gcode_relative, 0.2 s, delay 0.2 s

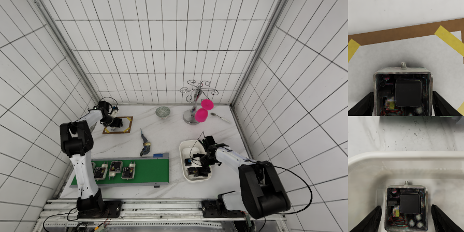R 190 -181 35, -7 50 -86, 99 12 -2, 73. L 520 372 20, 33 -5 -94, -11 -99 1, 75. Camera -54 -65 800, 65 0 -76, 0 -100 0

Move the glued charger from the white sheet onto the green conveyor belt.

T1 G91 G1 X-0.1 Y0.0 Z0.4 A0.0 B0.0 C0.0 S72.2
T2 G91 G1 X0.0 Y0.0 Z0.0 A0.0 B0.0 C0.0 S75.4
